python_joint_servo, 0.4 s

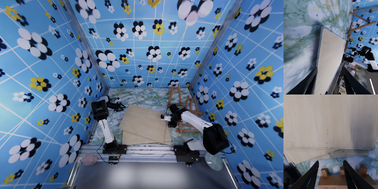R joints 21 80 47 -52 -9 -52, 212 -195 67, 3 18 -98, 96 -29 -3, 59. L joints 18 128 90 -75 57 28, 370 277 82, 3 -86 -51, 3 -51 86, 59. Camera -114 48 905, 64 3 -77, 1 -100 -3
right.servo_j([0.368, 1.402, 0.824, -0.905, -0.153, -0.903])
right.gripper.move(0.059)
left.servo_j([0.317, 2.231, 1.562, -1.313, 0.991, 0.486])
left.gripper.move(0.059)

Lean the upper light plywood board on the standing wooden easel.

right.servo_j([0.369, 1.405, 0.826, -0.876, -0.153, -0.910])
right.gripper.move(0.060)
left.servo_j([0.317, 2.235, 1.558, -1.306, 0.991, 0.488])
left.gripper.move(0.060)
